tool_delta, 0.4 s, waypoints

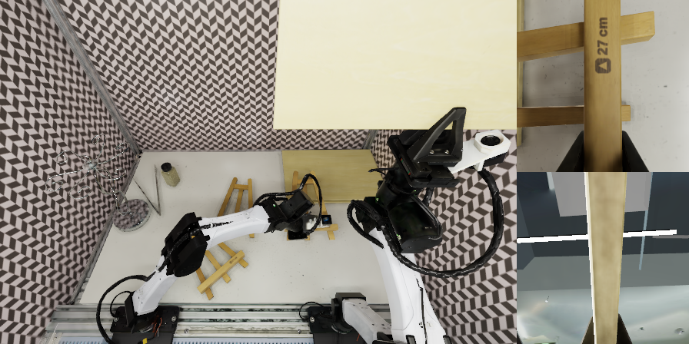R 246 192 250, 1 -100 5, 0 5 100, 9. L 164 786 380, 55 81 20, 0 24 -97, 20. Camera 881, -1 78 63, 100 1 0

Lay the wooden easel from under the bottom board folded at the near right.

R500500500500500500491 L590601543496503497480
